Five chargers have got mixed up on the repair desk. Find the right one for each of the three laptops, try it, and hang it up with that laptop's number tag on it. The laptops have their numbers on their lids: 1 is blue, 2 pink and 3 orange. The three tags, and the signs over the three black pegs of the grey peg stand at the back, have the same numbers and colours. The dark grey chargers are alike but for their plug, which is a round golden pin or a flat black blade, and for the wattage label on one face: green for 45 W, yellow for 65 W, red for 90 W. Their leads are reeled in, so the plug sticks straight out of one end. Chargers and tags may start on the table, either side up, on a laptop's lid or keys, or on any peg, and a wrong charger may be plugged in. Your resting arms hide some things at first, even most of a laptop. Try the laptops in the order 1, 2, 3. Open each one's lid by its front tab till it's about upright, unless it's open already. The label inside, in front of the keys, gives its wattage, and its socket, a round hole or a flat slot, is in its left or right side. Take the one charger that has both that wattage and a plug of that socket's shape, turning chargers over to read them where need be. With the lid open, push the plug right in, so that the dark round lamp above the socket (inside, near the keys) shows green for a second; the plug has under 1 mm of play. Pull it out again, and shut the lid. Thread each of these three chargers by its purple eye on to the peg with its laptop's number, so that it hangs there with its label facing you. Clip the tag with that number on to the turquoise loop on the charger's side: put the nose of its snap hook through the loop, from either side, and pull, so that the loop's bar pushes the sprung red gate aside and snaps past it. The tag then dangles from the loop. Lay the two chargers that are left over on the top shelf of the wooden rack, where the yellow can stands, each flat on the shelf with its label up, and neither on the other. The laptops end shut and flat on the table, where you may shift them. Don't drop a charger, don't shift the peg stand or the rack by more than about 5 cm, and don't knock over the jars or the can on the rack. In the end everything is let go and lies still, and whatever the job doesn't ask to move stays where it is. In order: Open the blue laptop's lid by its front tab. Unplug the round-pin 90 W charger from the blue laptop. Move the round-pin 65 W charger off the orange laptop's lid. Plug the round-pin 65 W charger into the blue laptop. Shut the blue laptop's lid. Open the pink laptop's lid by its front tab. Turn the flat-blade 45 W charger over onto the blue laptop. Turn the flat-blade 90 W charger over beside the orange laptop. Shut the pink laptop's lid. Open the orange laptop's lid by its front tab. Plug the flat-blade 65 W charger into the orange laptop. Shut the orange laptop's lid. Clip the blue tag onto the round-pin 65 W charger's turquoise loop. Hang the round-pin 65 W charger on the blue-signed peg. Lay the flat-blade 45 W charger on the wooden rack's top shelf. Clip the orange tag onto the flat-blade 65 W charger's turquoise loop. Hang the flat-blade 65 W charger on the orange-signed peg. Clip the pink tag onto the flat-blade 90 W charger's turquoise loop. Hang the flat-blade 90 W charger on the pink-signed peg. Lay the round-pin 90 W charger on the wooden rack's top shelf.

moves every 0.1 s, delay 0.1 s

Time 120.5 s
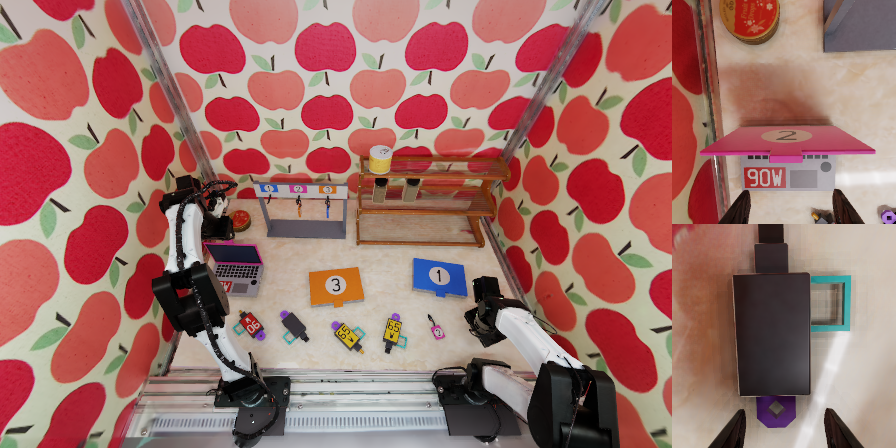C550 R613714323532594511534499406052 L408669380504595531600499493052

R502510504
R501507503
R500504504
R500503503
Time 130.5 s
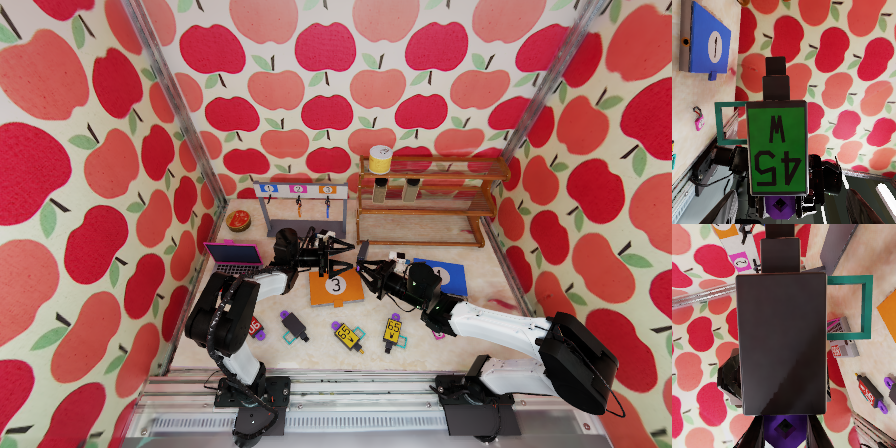C550 R514664351420514558498596474026 L511665357600499501499402520070

L513506503
L512505502
L509505503
L509505502
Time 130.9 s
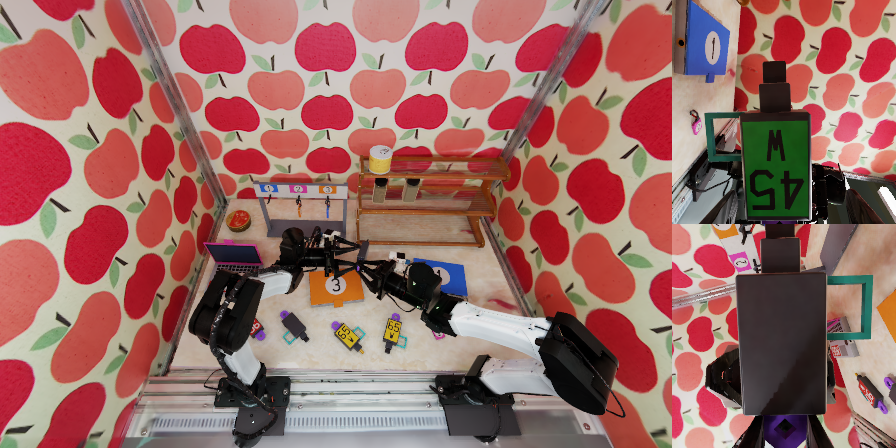C550 R514664351420514558498596474026 L515665358600500501499402520070

L509505502
L509504502
L507504502
L503504502
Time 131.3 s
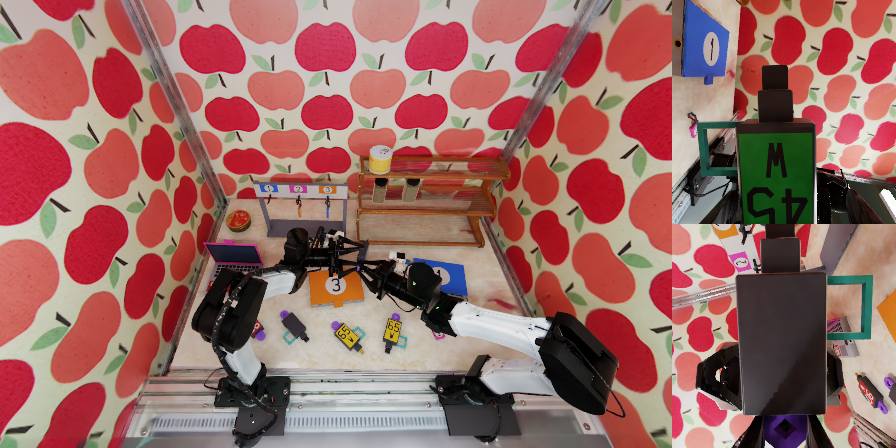C550 R514664351420514558498596474026 L518666358600500502499402520070

L501504501
L500504501
L500503500
L500504500
L500504500
L500503500
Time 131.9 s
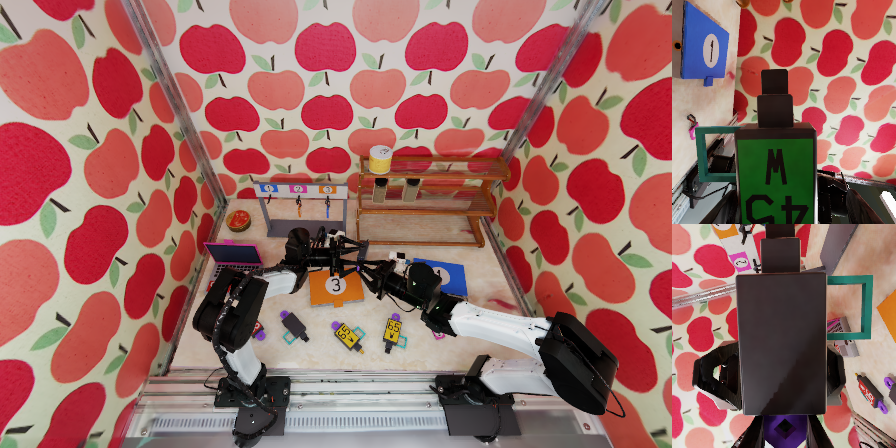C550 R514664351420514558498596474026 L518666358600500502500402521070

L500503500
hold
hold
L500500500500500500460
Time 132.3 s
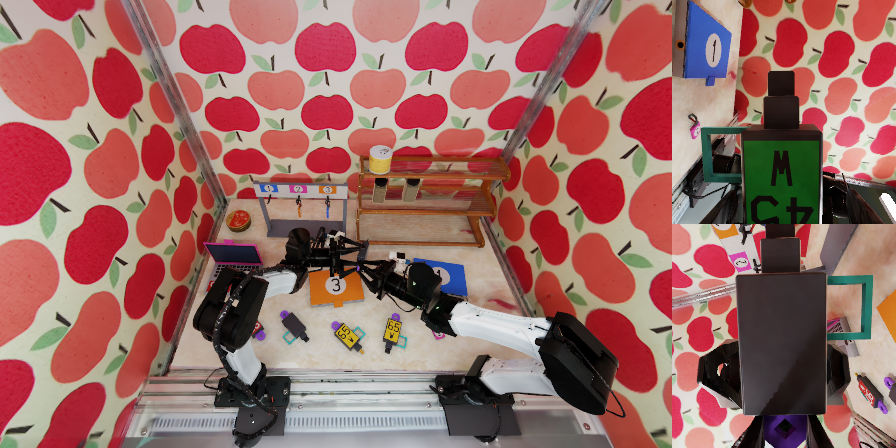C550 R514664351420514558498596474026 L518667358600500502500402522070

L500500499501500500460
L500500499501500500460
L500499500501500500460
L500499500501500500460
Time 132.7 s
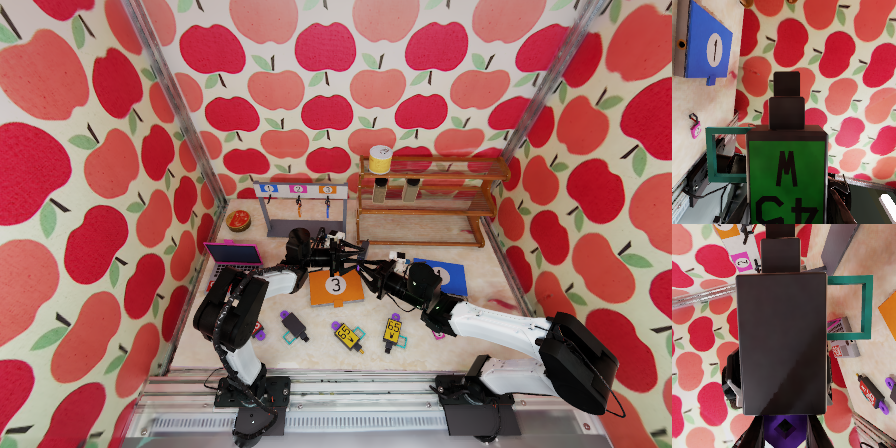C550 R514664352420514558498597474026 L518667358600501502500402522044

L500499500501500500460
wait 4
R500501500500500499524
R500500500500500499524
R500501500500500499521
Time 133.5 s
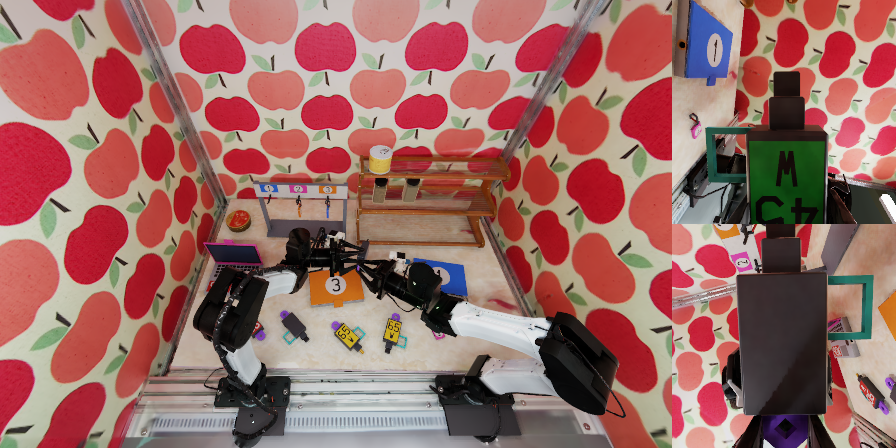C550 R514663352420514558498597474048 L518667359600501503501402522044

L500497499
R500503500 L500497499
R500503501 L500497499
R507502496 L500497499
R514501492 L500497499
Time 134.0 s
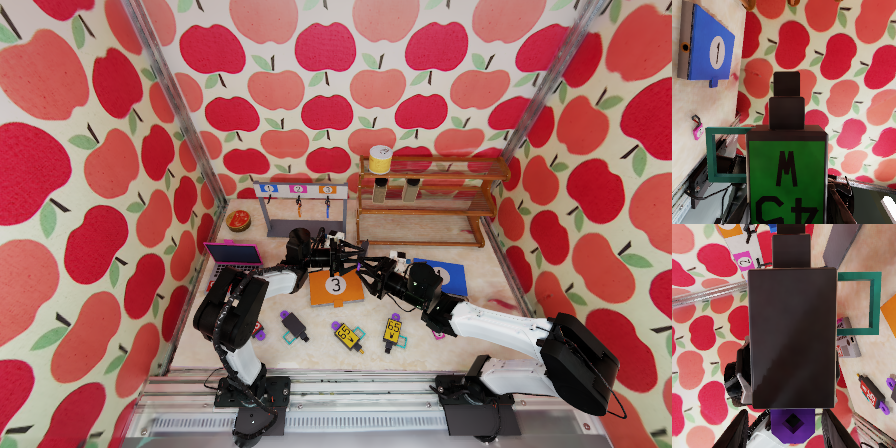C550 R514663351420513558498597475049 L518668359600502503501402522044

R517500489499501500500 L500497499
R514504492 L500497499
R511510494497500498500 L500497499
R510513495496500497500 L500498499
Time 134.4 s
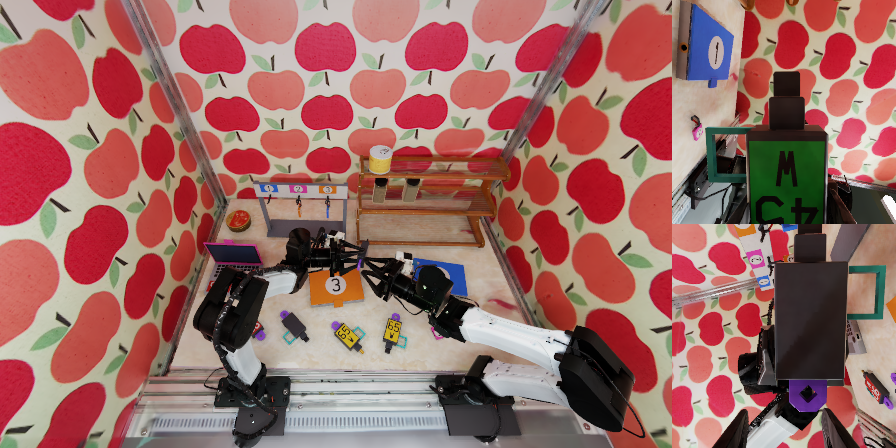C550 R518660349420510558496597477049 L518667359600501503500402521045

R511512494496500497500
R510509493497500498500
R510509493497500498500
R510511493497500498500
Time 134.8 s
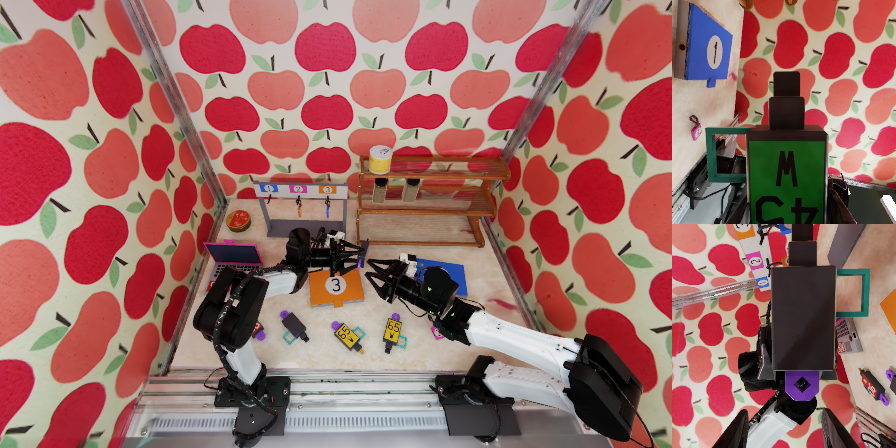C550 R521659347420511559496597476049 L519667359600501503500402521045

R509511494497500497500
R506512496497500498500
R504512498497500498500
R503513499497500497500
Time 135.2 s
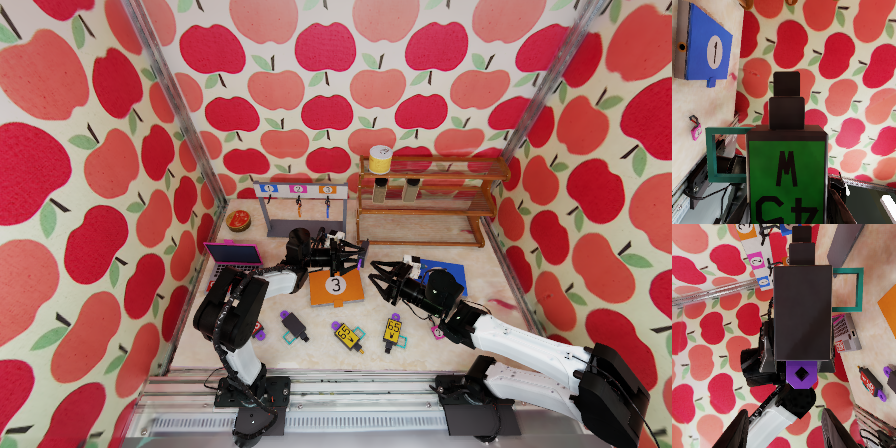C550 R523659345420511558496597476049 L519667359600501503500402522045

R502511500497500498500
R502509500497500498500
R502508500
R501508499
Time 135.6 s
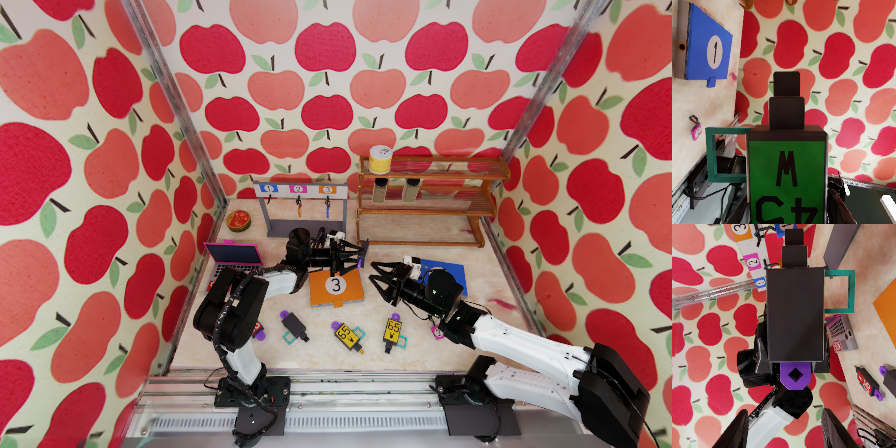C550 R523661346420513558497597475049 L519667359600501503500402522045

R501506499
R500504499
hold
hold
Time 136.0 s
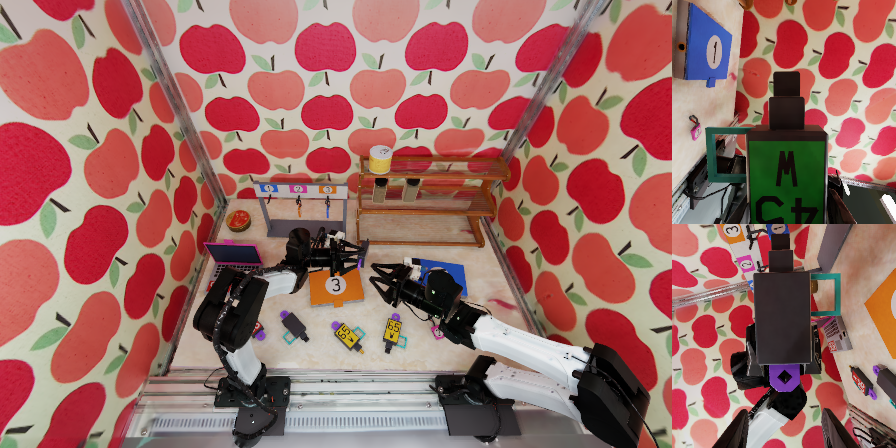C550 R524662345420515558499596474049 L519667359600501503500402521045

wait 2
R507501500498501497500 L502504501501501503490
R514502500496501494500 L505507501503501507490
R528502501493502488500 L509514503506501514490
R537501501491502483500 L513517506509502519490
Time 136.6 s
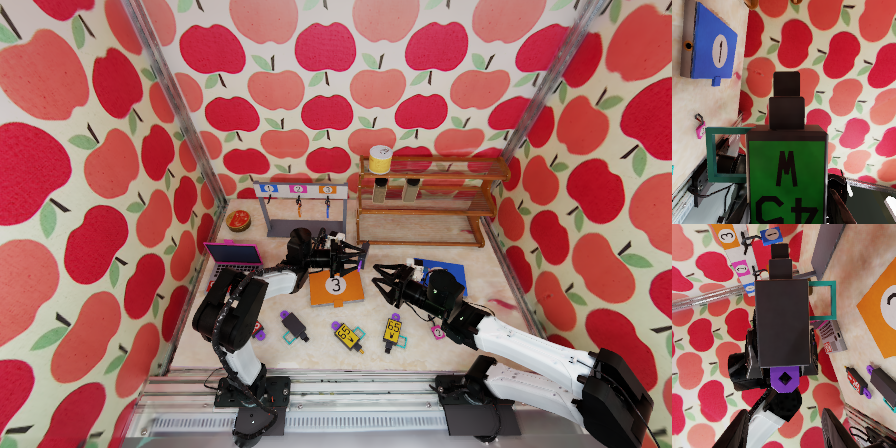C550 R527663345421519559501596470049 L519669358600504502504402521045

R542501500489501480500 L514520508511501523490
R543506496487499477500 L513528508510501526490
R543515493484498475500 L511534505509500528490
R543519490482497474500 L510538505509501529490
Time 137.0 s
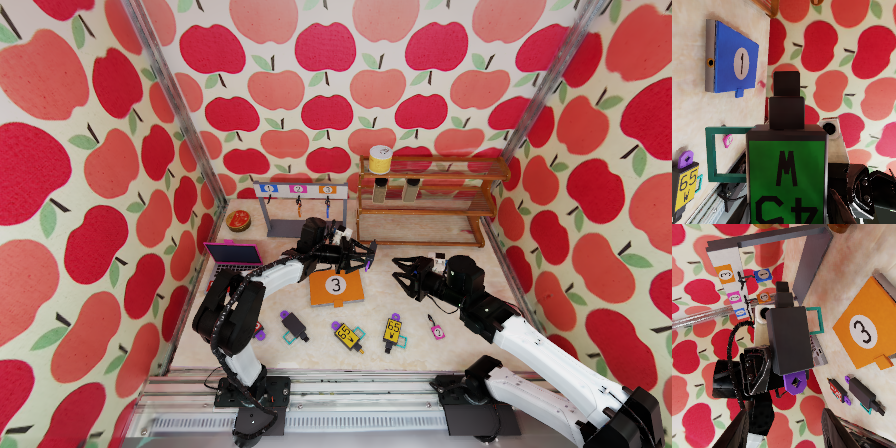C550 R541661349430536562514592463049 L524671360597522501522403509044

R544518488482497474500 L510542506508501530490
R545516487482497475500 L509545507507500531490
R545515487483497475500 L508545507507500531490
R546514486483497476500 L507543507508500531490
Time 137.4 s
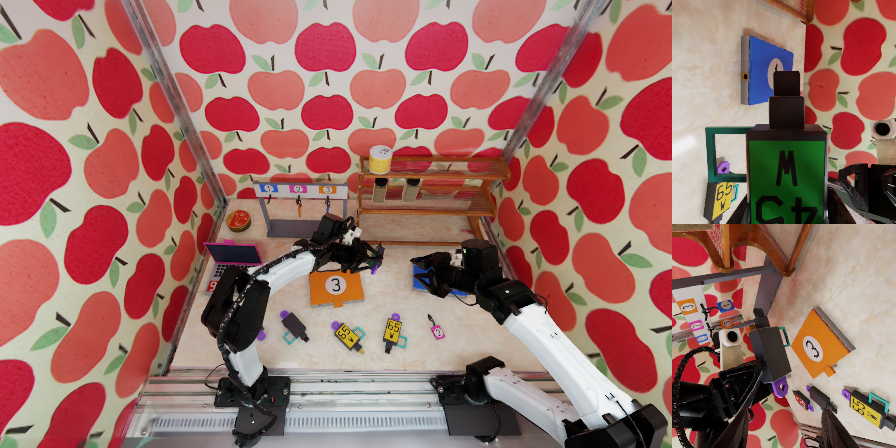C550 R556663349443560556533579448049 L529677361589546504546411499044

R546512486483496476500 L506540508508500531490
R547510487483497476500 L506539508509500530490
R547509487484497475500 L505539508509500531490
R549508488484498475500 L504539509509500531490
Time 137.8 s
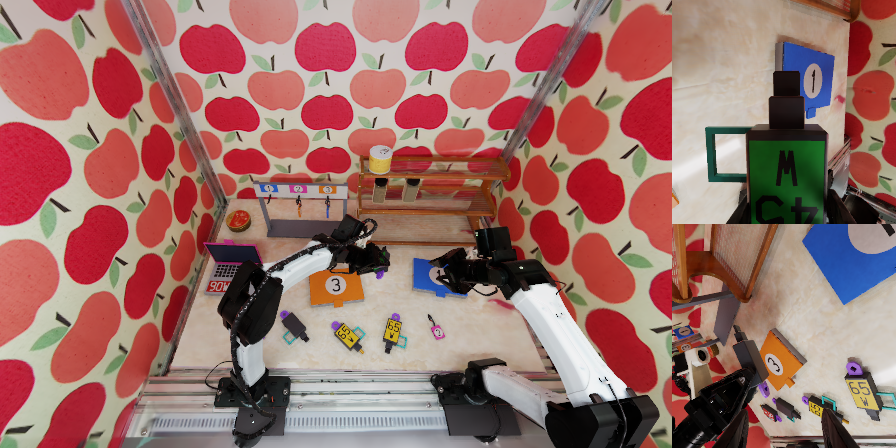C550 R572666349461580545549559436049 L535686362572569509569429489044

R551508488484498475500 L503538509509500531490
R552507489484499475500 L502538509509500531490
R552506489484499474500 L500537509509500531490
R552505489483499474500 L500537509509500532490
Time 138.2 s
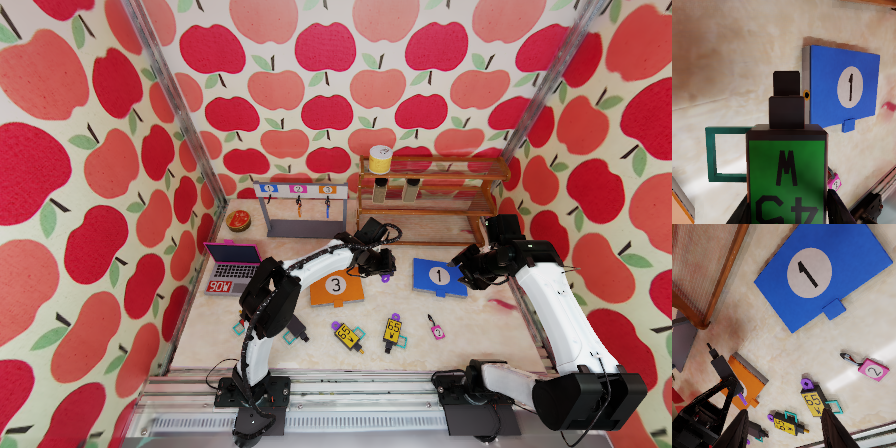C550 R585667349478591535557541429049 L539692363556582515583447481044

R545503490485499478500 L499537508509500532490
R539502490488499481500 L498536508509499533490
R525500490491499487500 L495537507509499533490
R515498492494499491500 L493536507508499533490
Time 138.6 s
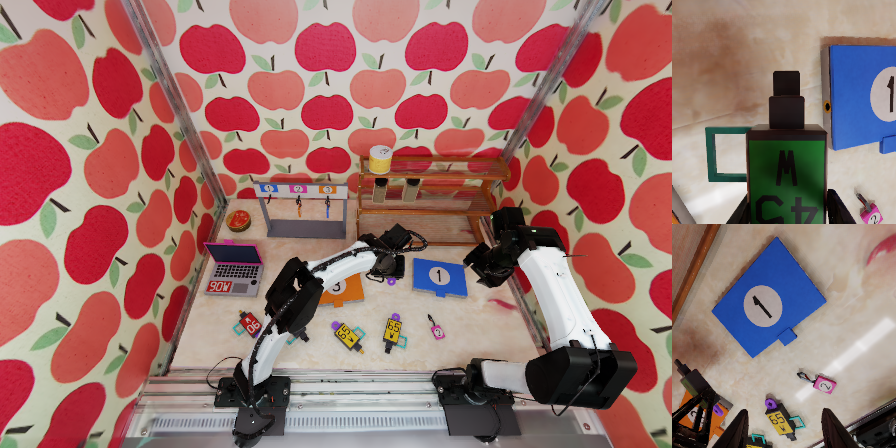C550 R597669348496597524563521425049 L545698365536591522592470475044

R509497494496499495500 L487530505506499526490
R506497495497499496500 L483529504503498521490
R505497496497499497500 L480527503502498517490
R505497497498500497500 L484526505502498514490
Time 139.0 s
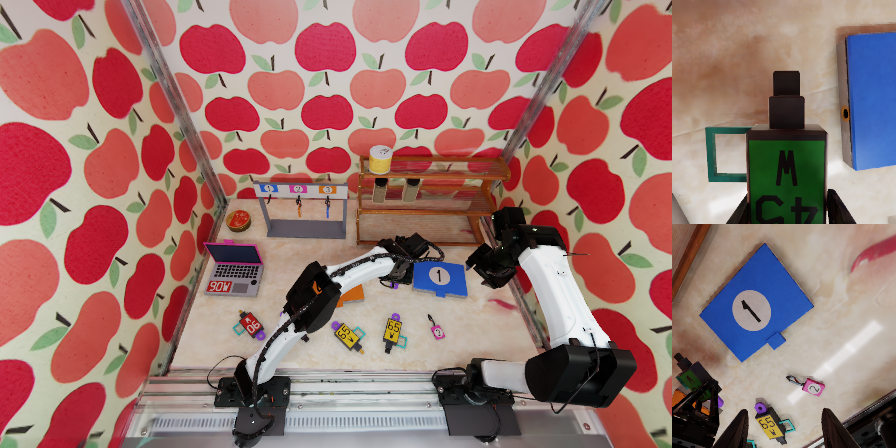C550 R599669347500598522564517425049 L547704365518594528596489473044

R504498498 L487526505501499512490
R503500498 L488524505501499511490
R502500498 L490522504501499510490
L490521504501499508490
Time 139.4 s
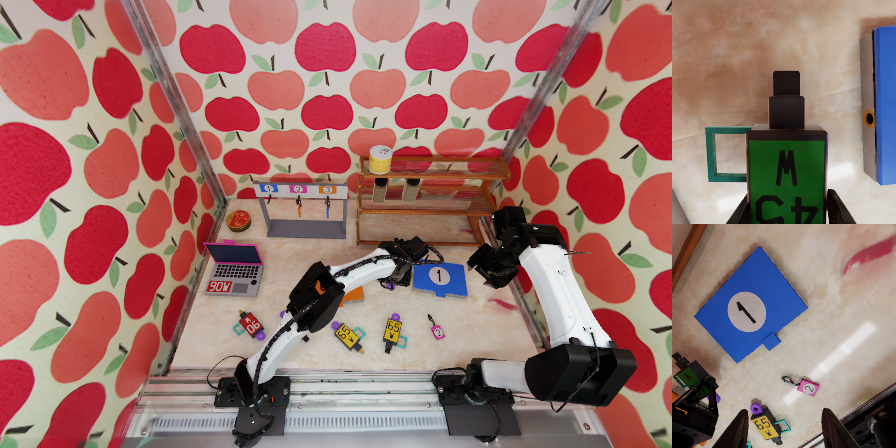C550 R600668346502598520565514425049 L545708366514595529596494474044

L491521503500499508490
L492522503500500507490
L490522502500500508490
L490522501500500508490
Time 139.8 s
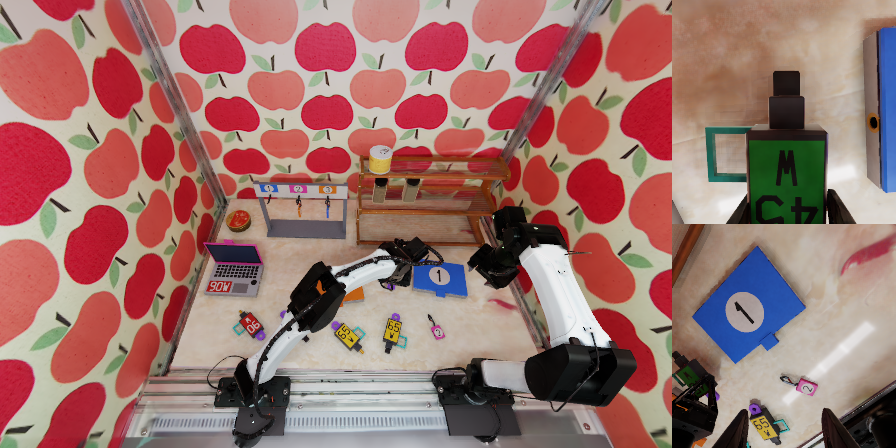C550 R600668346502598520565514425049 L546709366514594530596493474044

L489521501499499508490
L488522500499499509490
L488521500499499509490
L488521500499499509490
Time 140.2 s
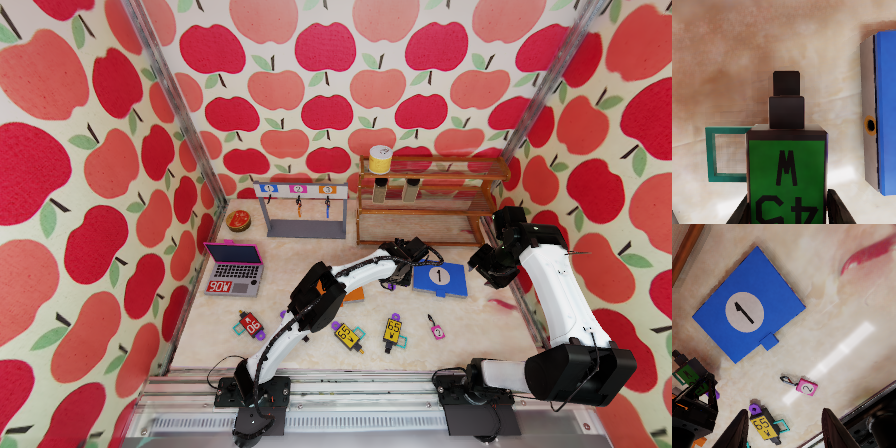C550 R600668346502598520565514425049 L546709367514594530596494474044

L489518499499499508490
L491509499499500505490
L495500500
L498497500
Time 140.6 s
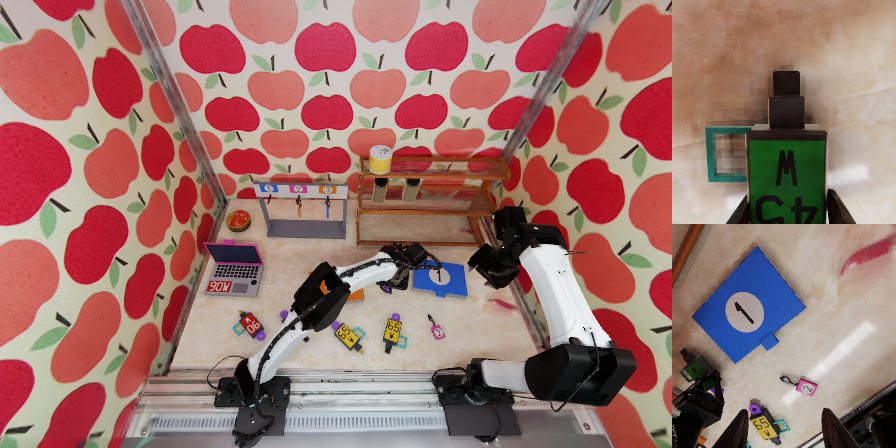C550 R600668346502598520565514425049 L543715366508595529597500475044

L499497500
L499497501
L500497500
L500497500
L501497500
L500497500
L501497500
L501497499
L501497500
L500498500
L500500500
L500502501
L500505502500499498490
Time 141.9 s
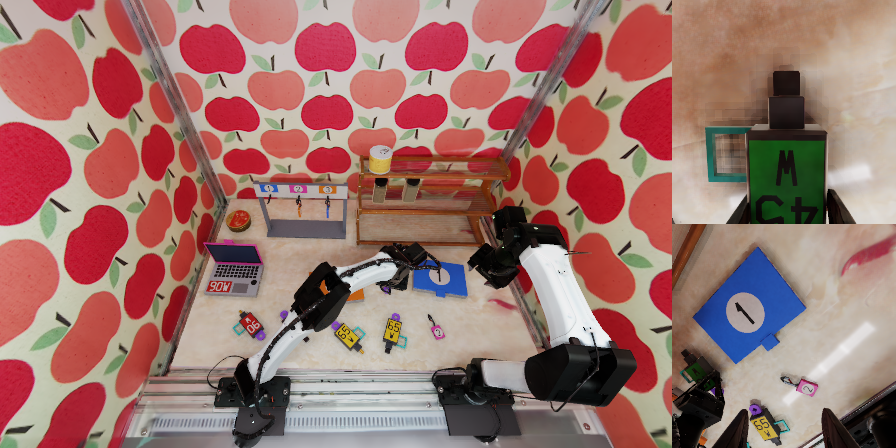C550 R600668346502598520565514425049 L543715366507595529597501474044

L501504503
L502503503
L503502503501499497490
L502502503
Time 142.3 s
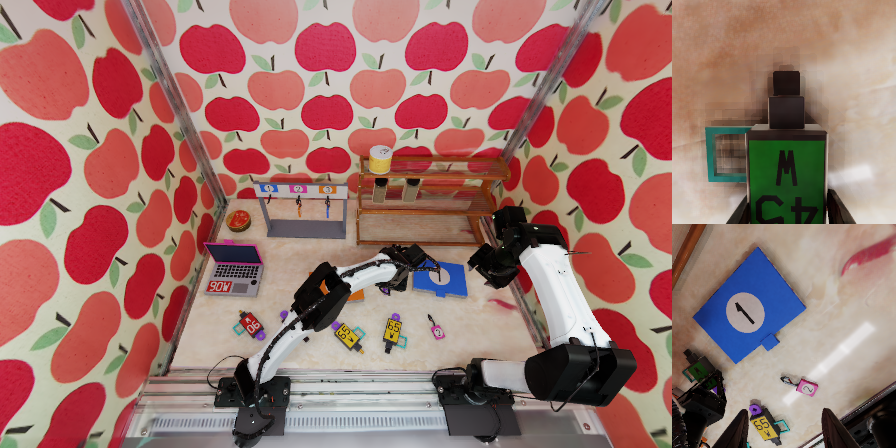C550 R600668346502598520565514425049 L543716366507595529597501474044

L501502502
L501501502500499498522
L500501501500499499522
L500501501500499499520
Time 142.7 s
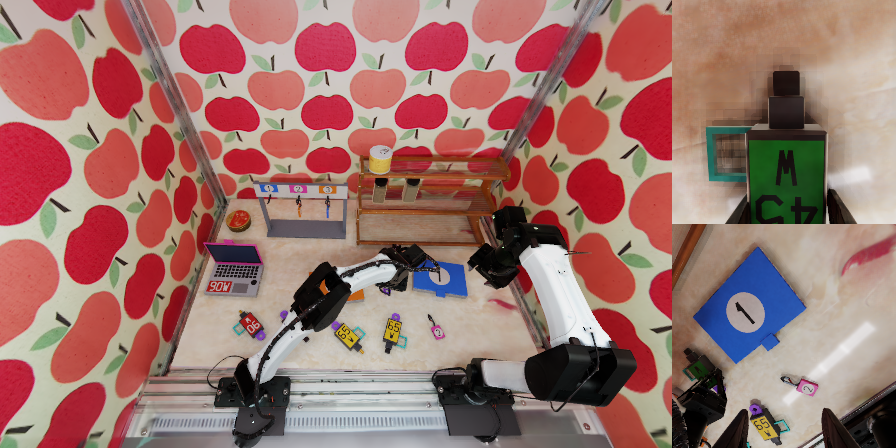C550 R600668346502598520565514425049 L543717366508595530597500474055

hold
hold
hold
hold
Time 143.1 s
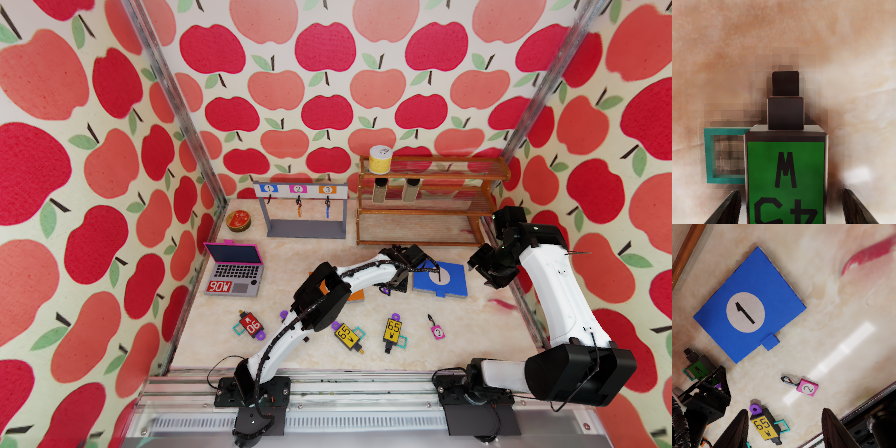C550 R600668346502598520565514425049 L543717366508595530597500474065

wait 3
R489503498500495500500 L500493498
R478506496501491499500 L501487495500501499500
R466510492501487499500 L499479492
R460514489501485498500 L498474490
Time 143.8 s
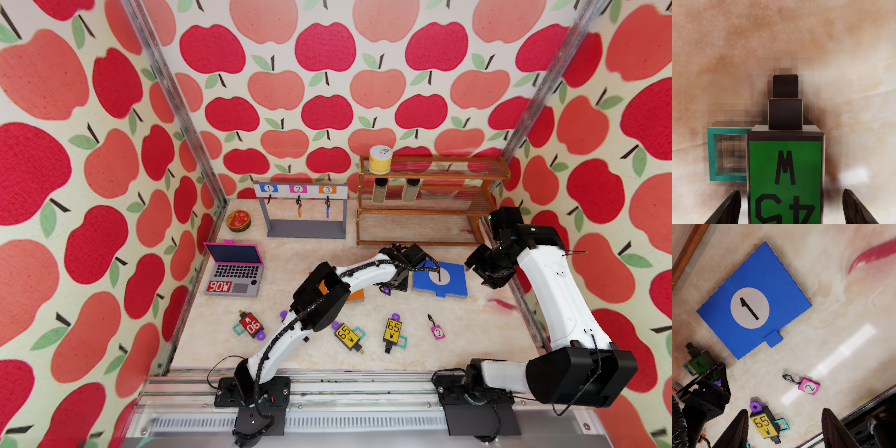C550 R594669345500598522570516431049 L543714367510595531597498475065

R462515489501486497500 L496473488498500501500
R463516490502486497500 L487477487497498502500
R463516492502487496500 L479479488497496501500
R464515492503487496500 L475479488497495500500
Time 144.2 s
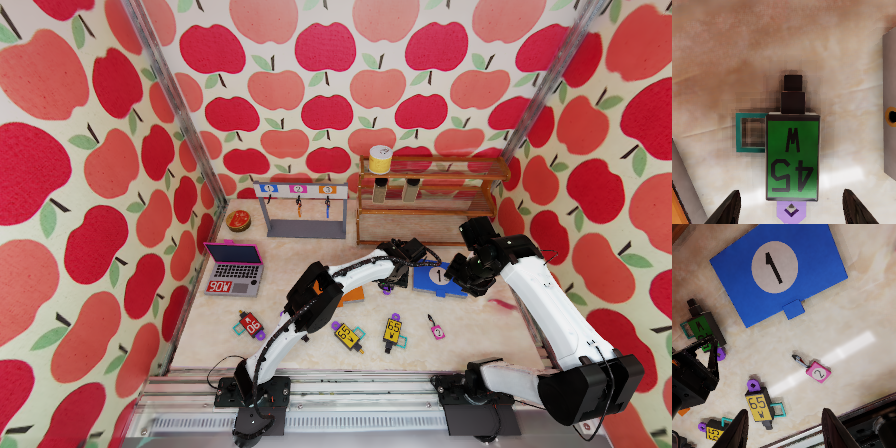C550 R580673341496597522583516446049 L541706365510594531597497476065

R465515493503487496500 L467480488496494500500
R466515493504488496500 L462483491496492500500
R466514493504488496500 L458487490495491500500
R477511497503492496500 L470494492496493500500
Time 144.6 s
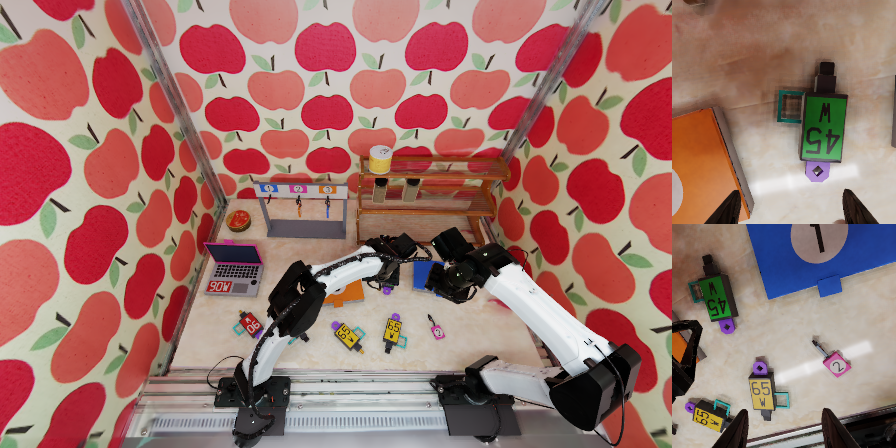C550 R567677337494597524591516462049 L529698362509595530599496484065

R477511498503493496500 L471494491496493500500
R474515497503491496500 L469493490495493499500
R466518493502488495500 L462491488495492499500
R476515495502491496500 L472491492496494499500
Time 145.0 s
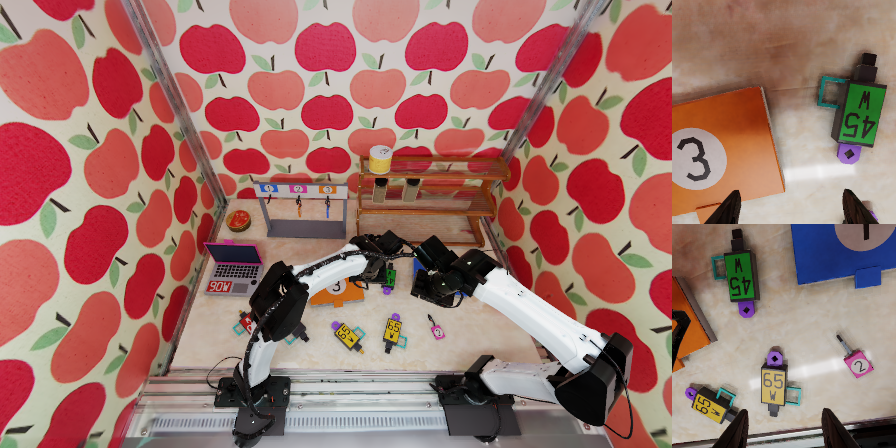C550 R558678336492596526595516472049 L520695359508596528599494491065

R476514497502492496500 L472489492497494499500
R474515496503490496500 L470492490495494499500
R466518493503487495500 L461493487494492500500
R474515495503490496500 L471494491495494500500
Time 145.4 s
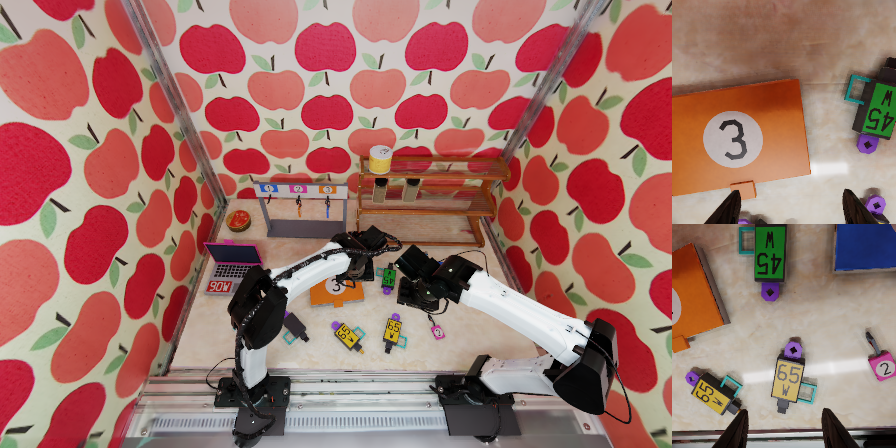C550 R547682333489596526598515487049 L508689357509596528600491500065

R475514497503491496500 L471492490496494500500
R472513497504490496500 L469493488495494500500
R465515494504487495500 L461493487494492500500
R472511497504490497500 L470494490494494500500
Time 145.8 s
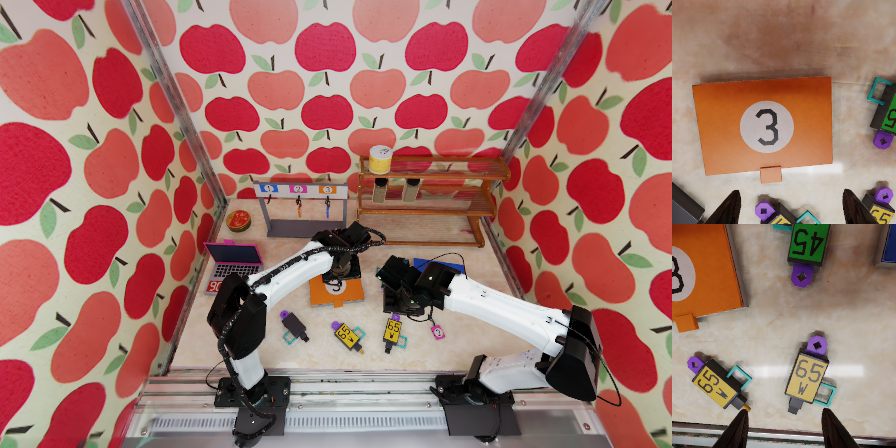C550 R539686330489596525599512497049 L500685355509596527599489507065

R470507500505490498500 L471493489494494500500
R467506500506488498500 L469495487493494501500
R460509496506484498500 L461493485493493500500
R469509497505487498500 L469495487494495501500
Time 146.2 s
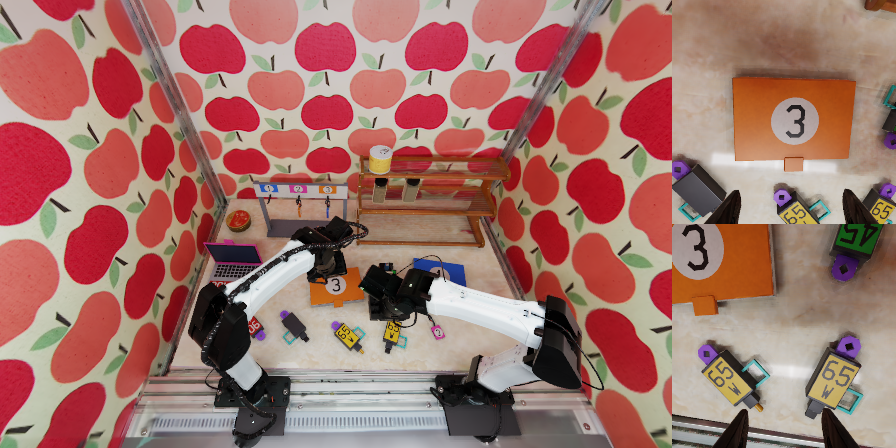C550 R529689328487596525599511509049 L490680354509596526598487516065

R470509498505487498500 L470494487494495500500
R467508498505487498500 L470495487493495501500
R459510496506484497500 L462494486492494500500
R469509497505487497500 L471496487493496501500
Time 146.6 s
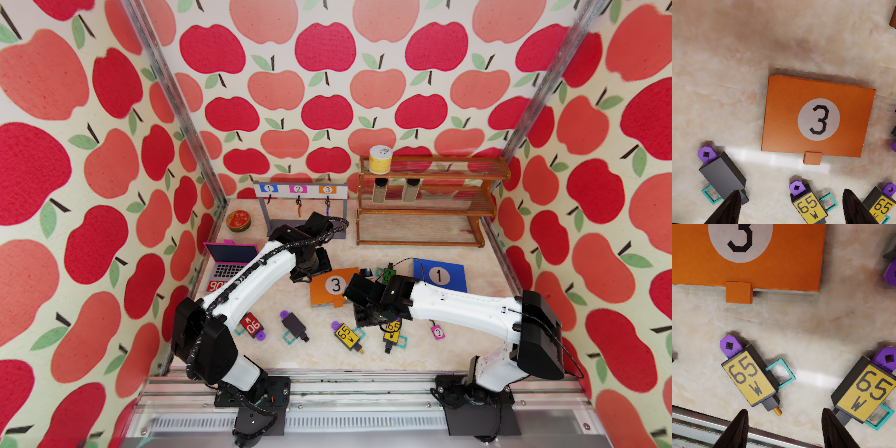C550 R518692325484595525597510524049 L477675351509596526595484527065

R470509496505487497500 L471495486493497501500
R468509496505486497500 L470495485492498501500
R460511494506484497500 L462492486492496500500
R469511495505487498500 L472494487493498500500
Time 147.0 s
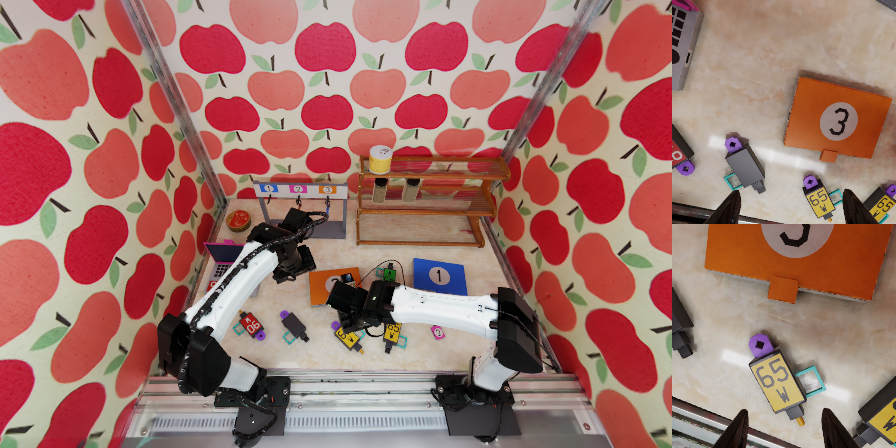C550 R509694323482595525593508535049 L468672349508597524592484535065

R469512495505486497500 L481494488494500500500
R467511495505485497500 L486495491494501500500
R458512493505483497500 L484494493494500499500
R458515491505482497500 L489494496496501499500
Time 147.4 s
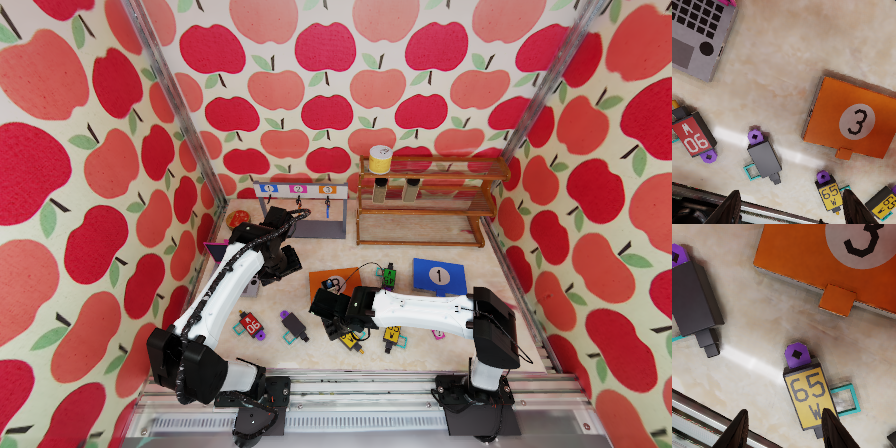C550 R498697321480595525588507547049 L460670346507598521590485540065

R464514491505483497500 L497495497497503499500
R469513493505485497500 L502497498498504500500
R474511494504487497500 L503498499498503500500
R478510495504489497500 L503498500498503500500
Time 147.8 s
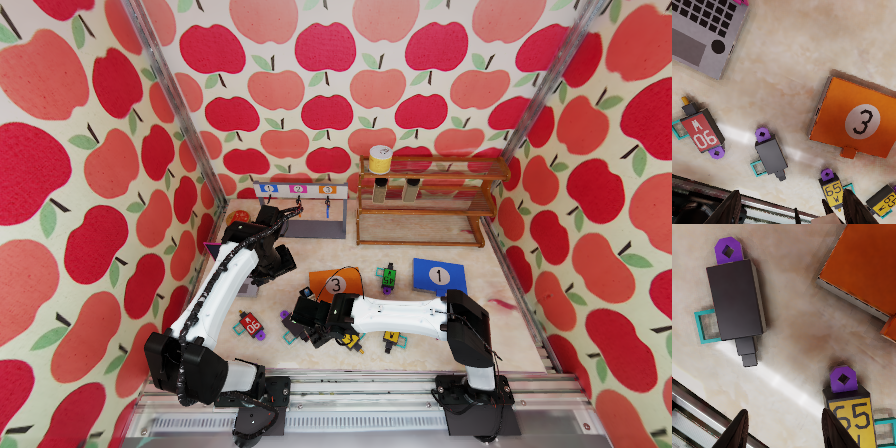C550 R487700319477594524580504560049 L457669345507598520590485542065

R487509496503492497500 L503498500498503500500
R490509496503493497500 L503499500498503500500
R491509496502494497500 L502502500
R489509495502494497500 L502503500
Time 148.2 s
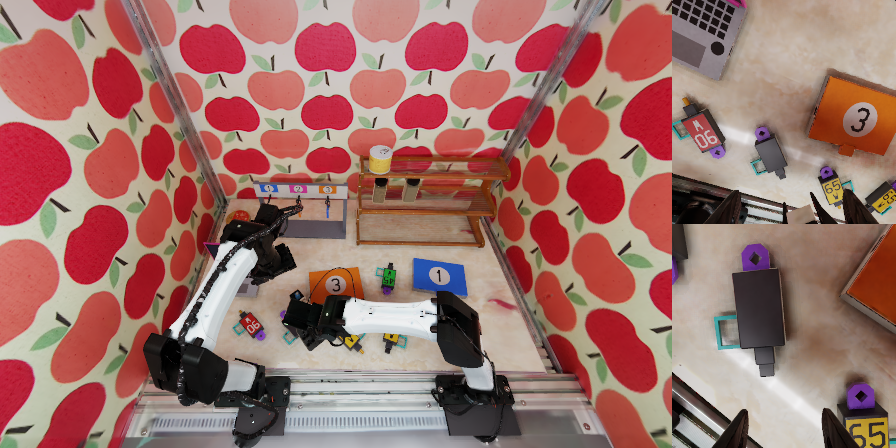C550 R482701318475594524576503565049 L457667345508598520590485540065

R490510495502494497500 L501503501
R491511494502494497500
R492511494502494496500
R492510495502495497500
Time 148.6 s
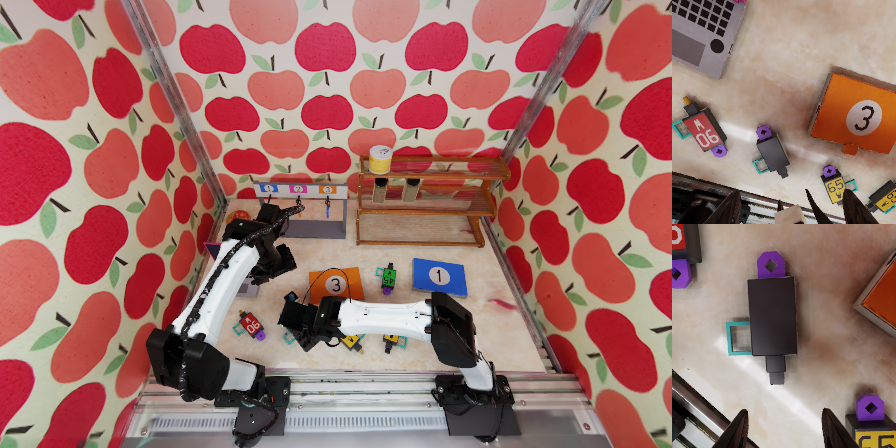C550 R479702317474594524573502569049 L457668345508598518591486539065

R495509495502496497500
R499509496501497497500
R499508496501498497500
R499508497501498497500
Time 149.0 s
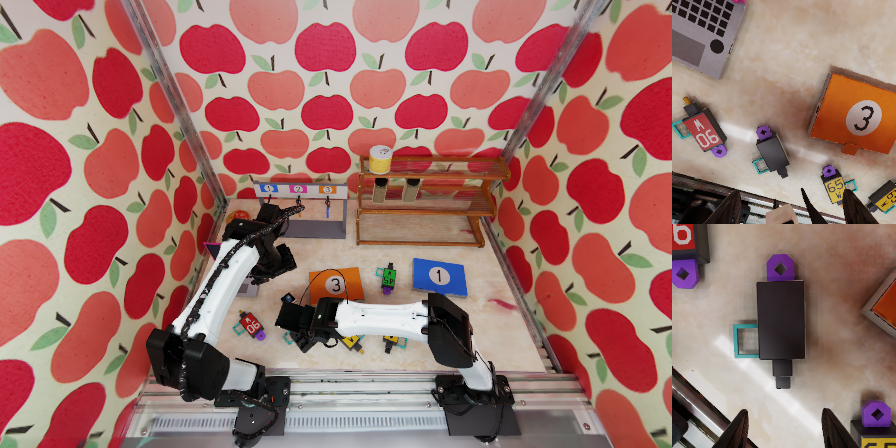C550 R478702317474594524572502570049 L457668345508598518591486539065

R499509497501498497500
R501508497501498497500
R502505498501499497500
R502502500
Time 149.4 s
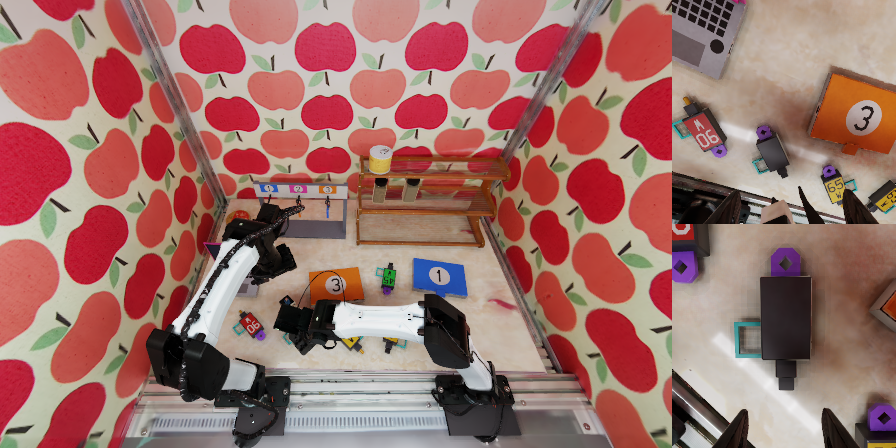C550 R477704316476594523570501571049 L457668345508598518591486539065

hold
hold
hold
hold
